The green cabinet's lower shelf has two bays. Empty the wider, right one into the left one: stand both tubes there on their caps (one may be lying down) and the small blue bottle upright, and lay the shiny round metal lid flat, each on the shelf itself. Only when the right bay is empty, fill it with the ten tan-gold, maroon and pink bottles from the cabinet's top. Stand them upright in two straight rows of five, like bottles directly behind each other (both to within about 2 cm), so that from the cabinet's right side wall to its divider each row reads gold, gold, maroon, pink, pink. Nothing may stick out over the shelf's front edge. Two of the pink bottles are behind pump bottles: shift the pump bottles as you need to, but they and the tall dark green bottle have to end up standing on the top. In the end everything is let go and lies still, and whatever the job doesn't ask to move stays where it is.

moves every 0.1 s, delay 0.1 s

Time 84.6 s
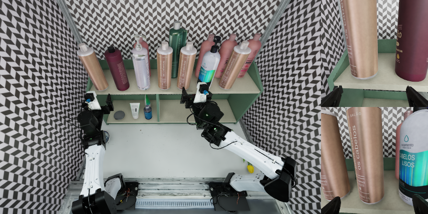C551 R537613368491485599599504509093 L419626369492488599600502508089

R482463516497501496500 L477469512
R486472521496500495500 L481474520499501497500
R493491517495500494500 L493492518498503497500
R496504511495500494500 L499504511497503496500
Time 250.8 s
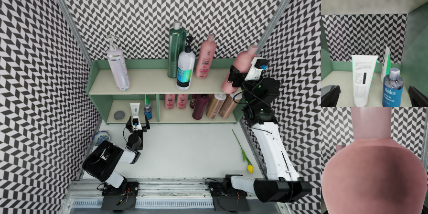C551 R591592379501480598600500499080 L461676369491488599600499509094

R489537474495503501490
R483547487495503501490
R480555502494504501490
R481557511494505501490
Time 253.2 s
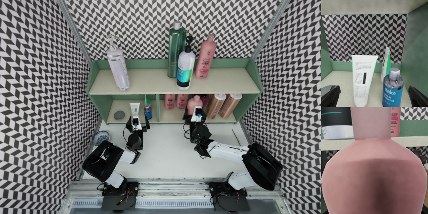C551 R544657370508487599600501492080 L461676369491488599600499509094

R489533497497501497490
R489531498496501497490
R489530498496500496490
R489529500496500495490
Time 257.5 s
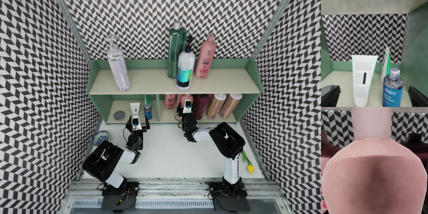C551 R540678398508493599600496492080 L461676369491488599600499509094

R500500511504501503490
R501497509504501503490
R501500506504501503490
R501502505503501503490
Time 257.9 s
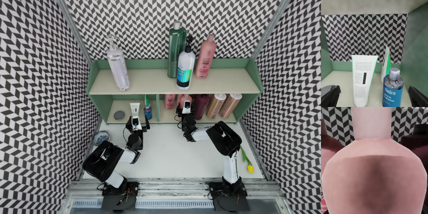C551 R540680400508492599600497492080 L461676369491488599600499509094

R501505505502501502490
R501507505
R501507505
R501507505
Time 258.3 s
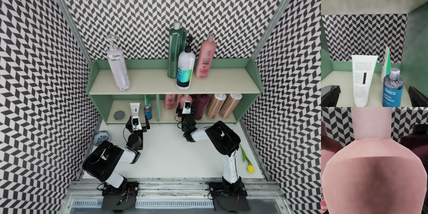C551 R540680400508490599600498492080 L461676369491488599600499509094

R501507505
R501507505
R501507505
R501507505
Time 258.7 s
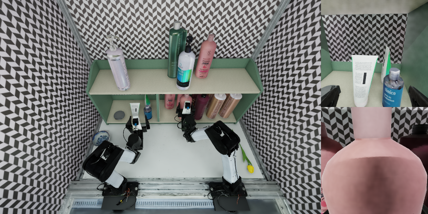C551 R540680400508489599600499492080 L461676369491488599600499509094

R501506505
R500506504
R500506502
R500506501
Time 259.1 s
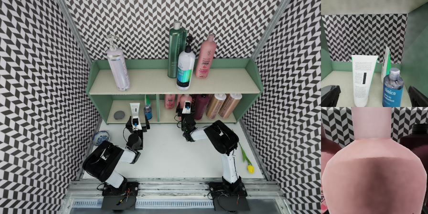C551 R540680401508488599600500492080 L461676369491488599600499509094

R501506500
R500506500
R500506500
R500506500
R500506500
R500506500
R500505500
R500505500
R500505500
R500505500498501499516
R500505500498501499516
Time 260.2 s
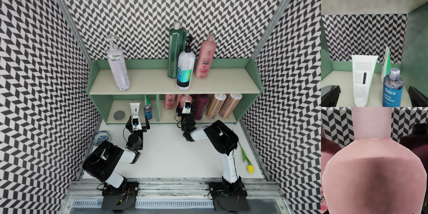C551 R540680401509489599600500491080 L461676369491488599600499509094

R500505500498500499514
R501509499497500498500
R501510499497500498500
R501510499497500498500
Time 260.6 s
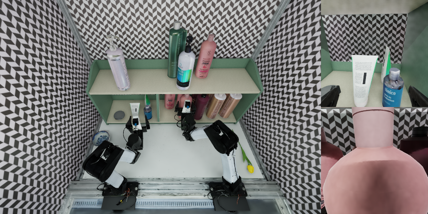C551 R540679401509487599600501491094 L461676369491488599600499509094

R501510499497500498500
R501510499497500498500
R501508499
R500505499
R500503500
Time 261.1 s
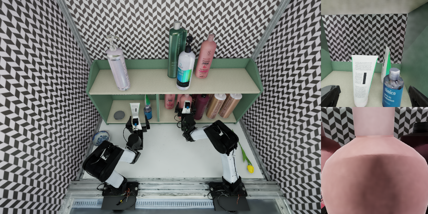C551 R540681401508490599600499491094 L461676369491488599600499509094

hold
R500489486503501502500
R500478472505501504500
R500472460506502505500
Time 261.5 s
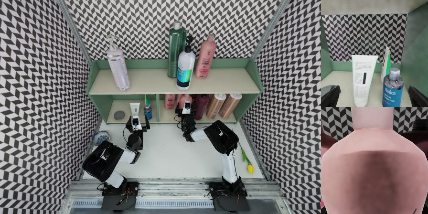C551 R541683400509492599600498491094 L461676369491488599600499509094

R498458455510502508500
R498454454510501508500
R501460455507502506500
R508456457504500502500
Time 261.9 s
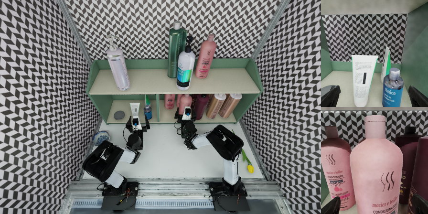C551 R538678384508490599600500492094 L461676369491488599600499509094

R513447460502497500500
R524433474502496499500
R528428487501495499500
R527432495499494497500
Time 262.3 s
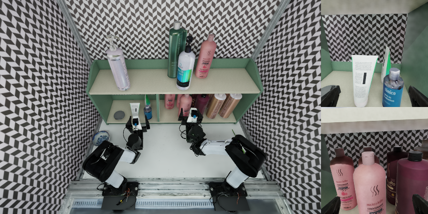C551 R545658373506485599600504495094 L461676369491488599600499509094

R526439499497492495500
R522439499496490495500
R521437497496489496500
R521437496496488496500
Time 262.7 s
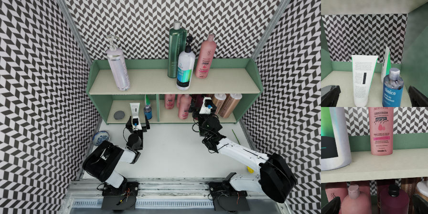C551 R555639374504485599600502497094 L461676369491488599600499509094

R520437496496488497500
R517446504496489497500
R513452512496490498500
R507464524497491498500
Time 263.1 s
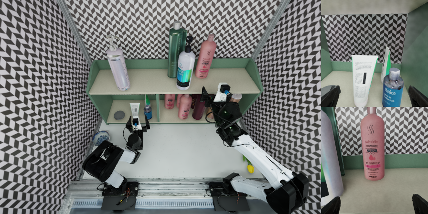C551 R566615375498485599600501502094 L461676369491488599600499509094

R502472534498493499500
R496484539499494500500
R494487537501495500500
R495485522503496501500
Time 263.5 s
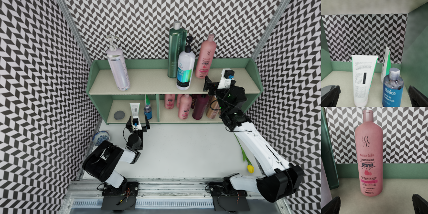C551 R568612389495490599600500505094 L461676369491488599600499509094

R496480516504497501500
R496474512505497502500
R497473513505498502500
R498479512503498501500
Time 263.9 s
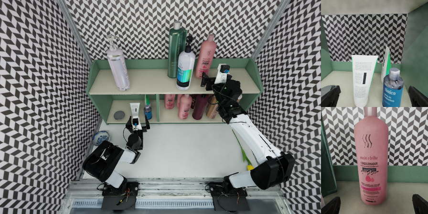C551 R566610396493489599600500507094 L461676369491488599600499509094

R499484508
R499485506
R499483504
R498482504503499501500
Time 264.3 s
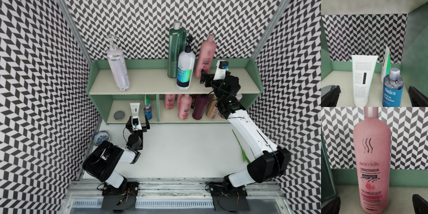C551 R566609400493490599600500507094 L461676369491488599600499509094

R498482505
R499482505
R499483503
R500485500
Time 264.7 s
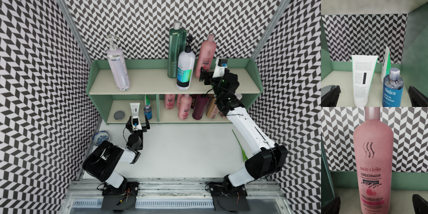C551 R565608402493490599600500507094 L461676369491488599600499509094

R501485498
R501485497
R501485497503499501500
R501485497503499501500
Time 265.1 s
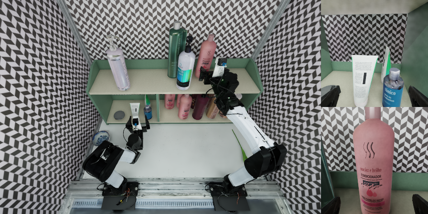C551 R565608403492491599600500508094 L461676369491488599600499509094

R501487497
R500492498
R500497499
hold
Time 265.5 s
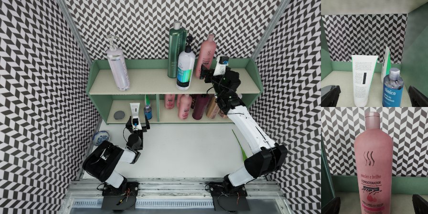C551 R565605402492488599600500508094 L461676369491488599600499509094

hold
hold
R498498514
R496498529
R494500540
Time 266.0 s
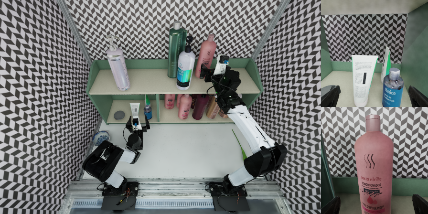C551 R565603404492487599600501508094 L461676369491488599600499509094

R494509540
R495511531497500499500
R497507524
R498502519
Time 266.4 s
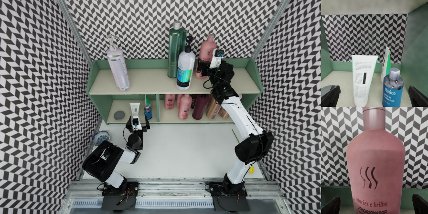C551 R563604416492488599600500508094 L461676369491488599600499509094

R499501517
R498504515
R498508514
R498509513
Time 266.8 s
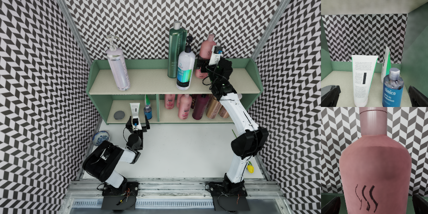C551 R563602421492486599600501508094 L461676369491488599600499509094

R498508512
R498507511
R498507511
R499507509
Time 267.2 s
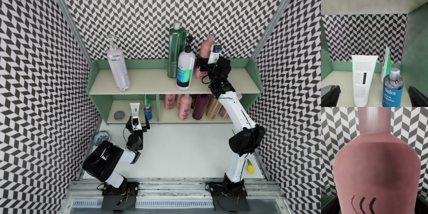C551 R562602424492486599600500508094 L461676369491488599600499509094

R499508507
R499508505
R499507504
R499507504
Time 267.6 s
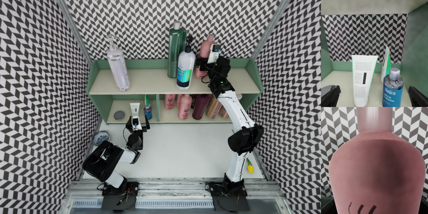C551 R562602425492487599600500508094 L461676369491488599600499509094

R499506503
R499505503
R500503501
hold
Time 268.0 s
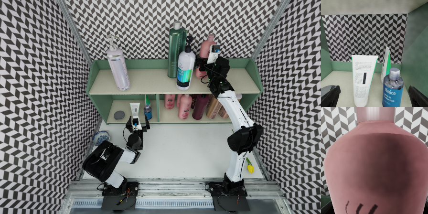C551 R562604426492488599600500508094 L461676369491488599600499509094

hold
hold
R500500500500500500460
R500500500500500500460
